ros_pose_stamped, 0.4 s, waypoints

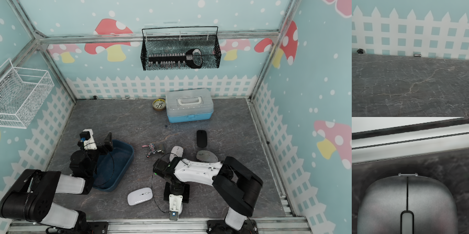R 109 -80 17, -24 2 -97, 13 99 -1, 55. L 373 279 143, 100 -4 -5, -3 -100 7, 93. Camera -120 -81 888, 63 0 -78, -1 -100 -1
right_pose: {position: {x: 0.1093, y: -0.0800, z: 0.0173}, orientation: {x: -0.067, y: -0.991, z: -0.003, w: 0.119}}
right_gripper: {position: 0.0554}
left_pose: {position: {x: 0.3733, y: 0.2793, z: 0.1425}, orientation: {x: 0.725, y: 0.013, z: 0.688, w: 0.038}}
left_gripper: {position: 0.0928}

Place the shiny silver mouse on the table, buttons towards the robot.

right_pose: {position: {x: 0.1069, y: -0.0840, z: 0.0187}, orientation: {x: -0.060, y: -0.990, z: -0.002, w: 0.124}}
right_gripper: {position: 0.0494}
